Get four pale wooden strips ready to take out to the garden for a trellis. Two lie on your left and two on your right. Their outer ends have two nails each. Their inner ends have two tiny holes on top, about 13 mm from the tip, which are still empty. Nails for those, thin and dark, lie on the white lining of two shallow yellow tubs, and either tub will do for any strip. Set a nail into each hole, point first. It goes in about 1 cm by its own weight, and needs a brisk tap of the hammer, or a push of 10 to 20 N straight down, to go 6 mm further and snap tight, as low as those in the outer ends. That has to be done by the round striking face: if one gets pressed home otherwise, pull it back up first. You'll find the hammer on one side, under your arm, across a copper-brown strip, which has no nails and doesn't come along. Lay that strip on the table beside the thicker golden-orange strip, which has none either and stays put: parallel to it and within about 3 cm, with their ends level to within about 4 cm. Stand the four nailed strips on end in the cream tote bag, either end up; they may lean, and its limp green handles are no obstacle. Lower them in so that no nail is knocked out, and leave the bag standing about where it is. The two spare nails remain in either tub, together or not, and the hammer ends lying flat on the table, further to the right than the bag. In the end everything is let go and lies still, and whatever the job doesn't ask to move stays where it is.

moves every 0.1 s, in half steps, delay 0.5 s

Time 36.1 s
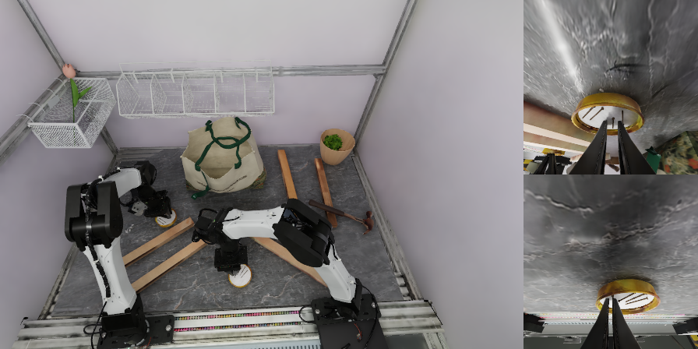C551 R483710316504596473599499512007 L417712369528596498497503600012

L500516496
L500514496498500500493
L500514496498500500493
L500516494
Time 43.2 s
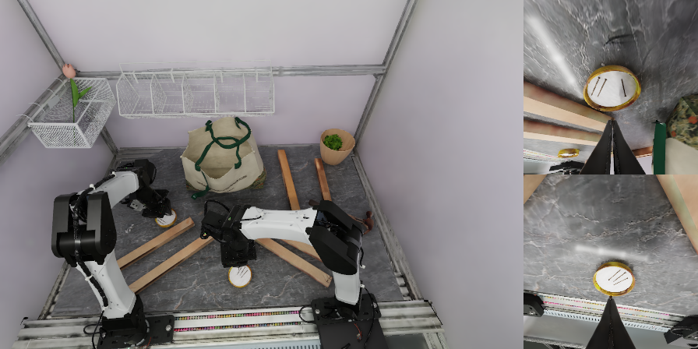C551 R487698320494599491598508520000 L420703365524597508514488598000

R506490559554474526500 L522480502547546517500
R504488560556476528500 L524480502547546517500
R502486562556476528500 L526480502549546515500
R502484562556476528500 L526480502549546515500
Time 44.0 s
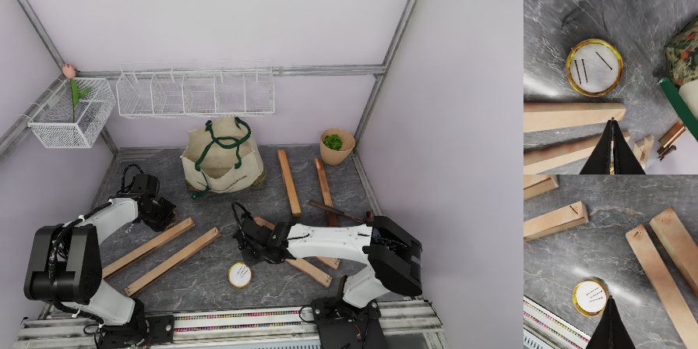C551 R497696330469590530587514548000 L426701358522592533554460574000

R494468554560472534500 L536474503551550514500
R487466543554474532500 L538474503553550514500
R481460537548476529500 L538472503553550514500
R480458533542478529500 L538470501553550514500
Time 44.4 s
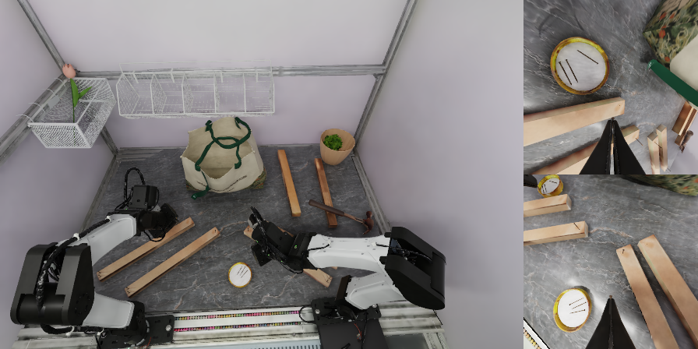C551 R501696336456578545580511559000 L429700356523586545570453554000

R484468527538480525500 L538468501555550512500
R488480523533482520500 L540468499555552512500
R487486519531484518500 L540470499555552512500
R485486519529484520500 L540468499555552512500
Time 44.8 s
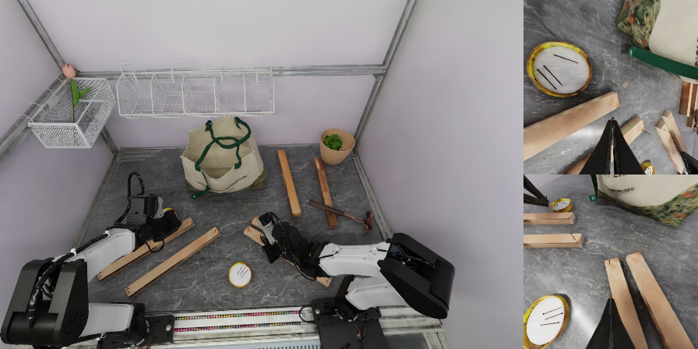C551 R505697343444562555573506568000 L432700353529579555581450529000

R487488519529486520500 L540466497557550512500
R483486515525488518500 L538466495557550512500
R479484513523490516500 L537468493559550512500
R479484511519492513500 L535468492559550512500
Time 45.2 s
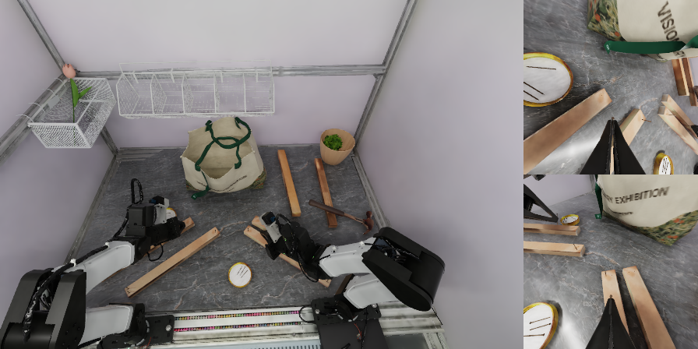C551 R504696347436550558568502573000 L436700351538570561587451502000

R481492511515496511500 L535472490557550512500
R485488509513496509500 L537476487555550514500
R487482509513496509500 L537476485557550514500
R489476507513498509500 L537478483557550512500
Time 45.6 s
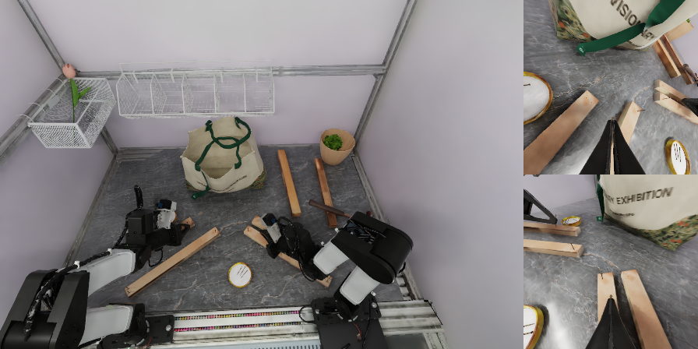C551 R504700350432544558565500576000 L440700350549560563587458474000

R492480505512498507500 L535480480555550512500
R494488502508498505500 L537488487551546510500
R494490502508498505500 L537492491547540509500
R496492502506498504500 L533496492540532507500
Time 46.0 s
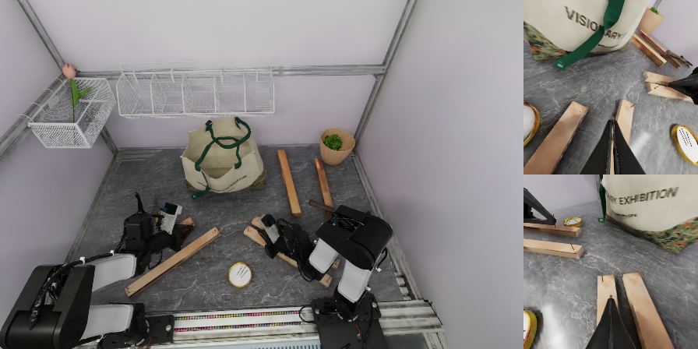C551 R502701351430542559564500577000 L443699348559550563580470448000

R496492500506498504500 L526494494532522504500
R496490500 L524492496526516500500
R498494498 L522496496520512499500
L520500495516510499500
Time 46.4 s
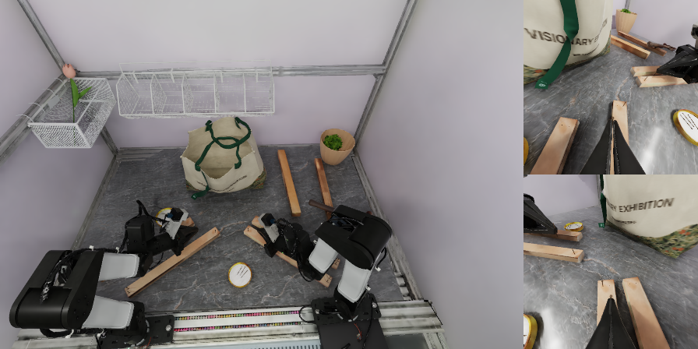C551 R502700351429539559564499577000 L447700347569543558569485429000

R500504496 L518498495514508499500
R502506496 L516498497512506499500
R502508496 L512496497512506499500
R502506496 L508492497510504499500
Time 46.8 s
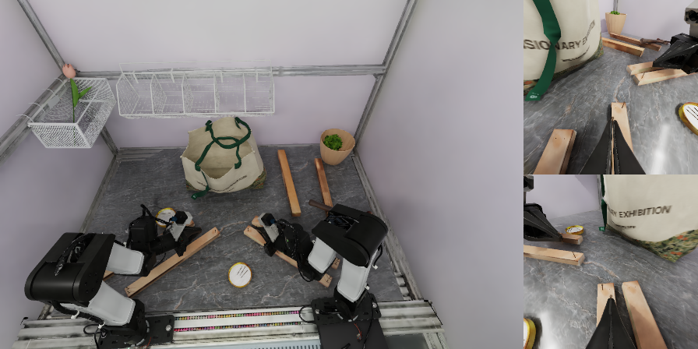C551 R501698352428535560564498577000 L450702348572539557564493423000

R502508498 L506490496510504499500
R502506498 L506490494510504499500
R504506498 L506490494508504499500
R502504498 L506492494508504499500
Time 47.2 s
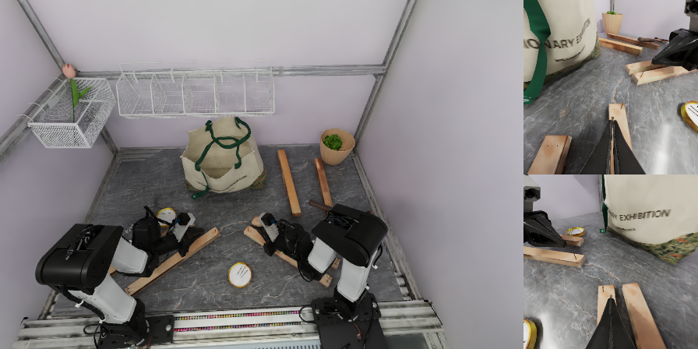C551 R501698352428534560563498577000 L451704348574538555562495422000

L507494492506504498500
L505496492
L504496494
L502498496
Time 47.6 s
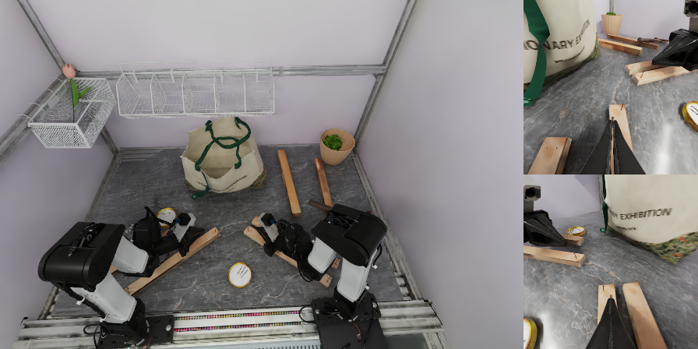C551 R501698352428535560563498577000 L452704349574537556562496421000

hold
hold
hold
hold
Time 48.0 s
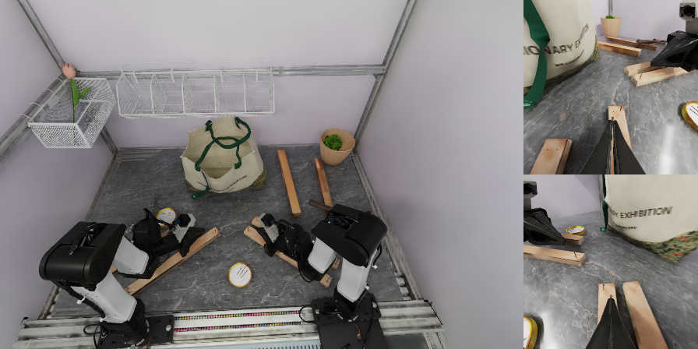C551 R501698351428535560563498577000 L452703348575536556561498421000

hold
R491502507 L508506507
R483506515 L517510511
R477508520 L523510518
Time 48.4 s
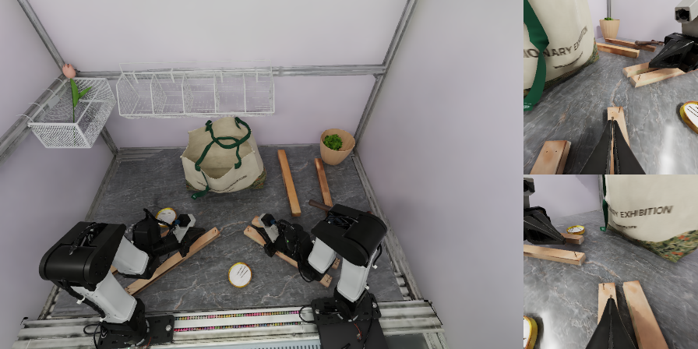C551 R501699351428536560563498578000 L452702348575535556560498420000

R474502524 L518504525
R479496521 L512494535506492500500
R485492515 L506490532506492500500
R485494515 L506492530504492500500
R485496515 L506494528504492500500
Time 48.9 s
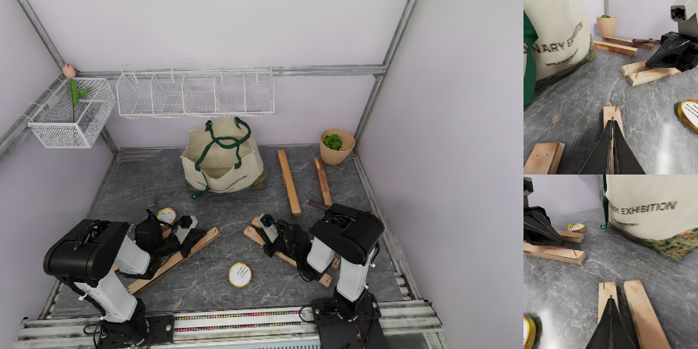C551 R500700352428537559563498578000 L455705347577536553558496419000

R483496519 L508498529502492500500
R483496519 L508498527502492498500
R487492515 L504494526502492498500
R489490511 L500492524502492498500
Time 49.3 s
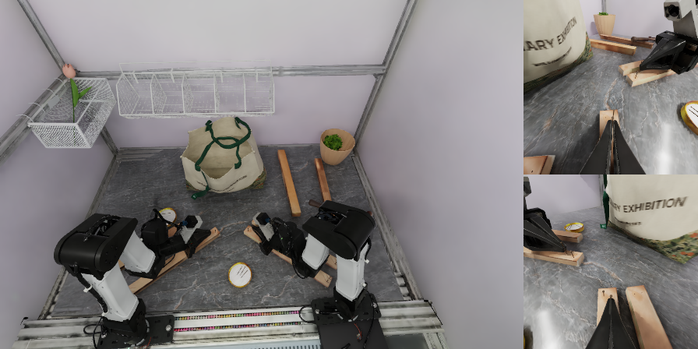C551 R497702354428537558562498578000 L457706348577536553557497418000

R493488508 L498490522504492498500
R495488508 L499490520502494498500
R495488510 L499492518502494500500
R495488510 L499494516
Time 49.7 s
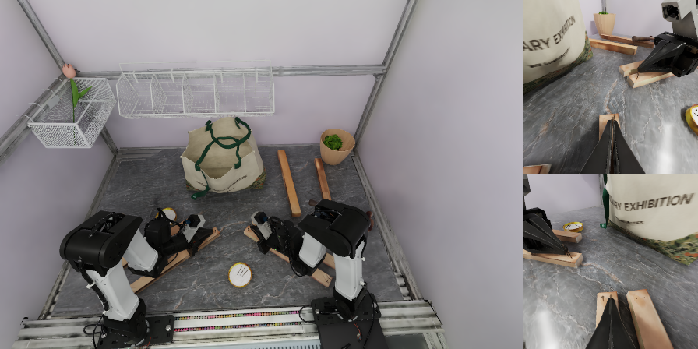C551 R495703355428538558562498578000 L459707350577537553558497418000

R495488510 L497496508
R497490508
R500494504
hold
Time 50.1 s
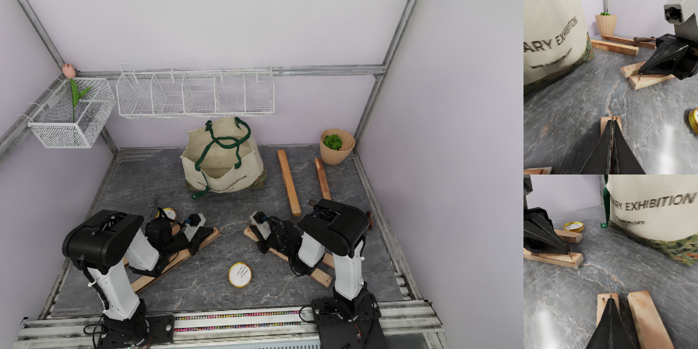C551 R495703355428538558562498578000 L459706351576536554559498419000

hold
hold
hold
hold
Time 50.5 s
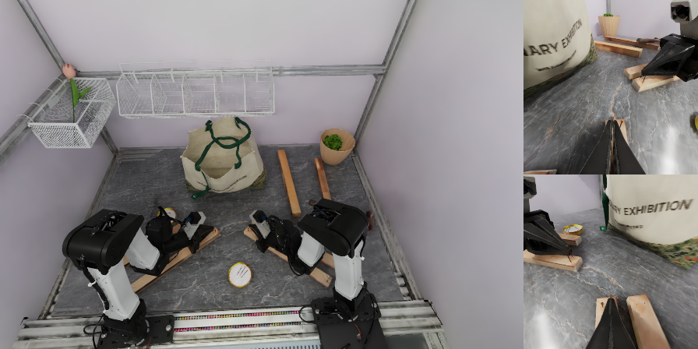C551 R494702356428536559563498578000 L459706352575536556560498420000

hold
hold
hold
R500504500 L502502500
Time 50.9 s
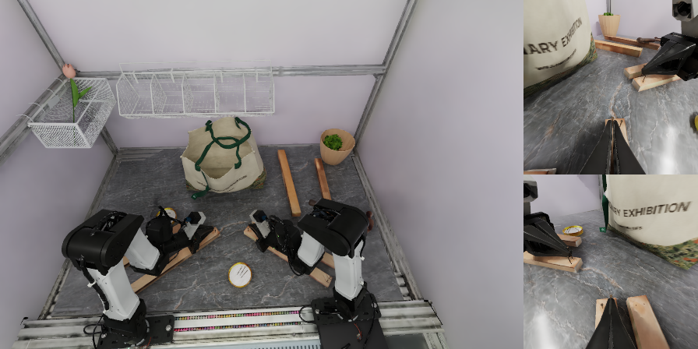C551 R494701356428536559563498578000 L459706352575536556560498420000

R500506500 L502504502
R502508498 L502508502
R502508498 L502512502
R500510498 L502514504
R500514498 L502516504
R500516500 L502512504
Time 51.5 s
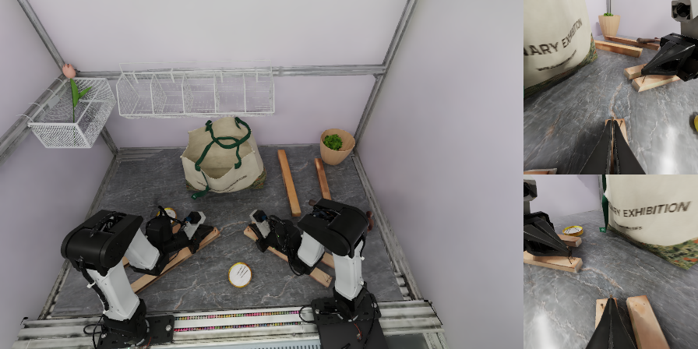C551 R494701356428536559563498578000 L459706352575536556560498420000

R500514500 L502512502
R500510500 L502510502
R500504500 L502510502
L502508500
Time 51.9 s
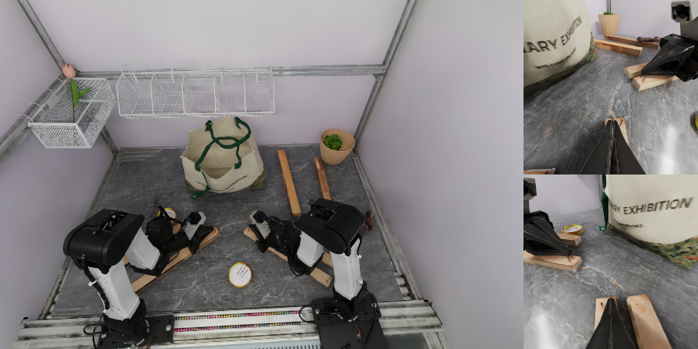C551 R494703356428536559563498578000 L459707352575536556560498420000

L502508500
L502508500
L502508500
L502506500
